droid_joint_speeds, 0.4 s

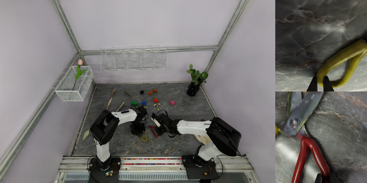R joints 47 88 38 -12 1 12, 223 -67 20, 34 33 -88, 59 -80 -8, 12. L joints -43 106 63 -52 18 -48, 177 65 18, -30 -19 -94, 14 -98 15, 10. Camera -131 63 880, 66 1 -75, -3 -100 -4

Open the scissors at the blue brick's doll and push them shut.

[0.35, 0.05, 0.10, -0.18, 0.42, 0.80, 1.00, 0.00, 0.00, 0.00, 0.00, 0.00, 0.00, 1.00]
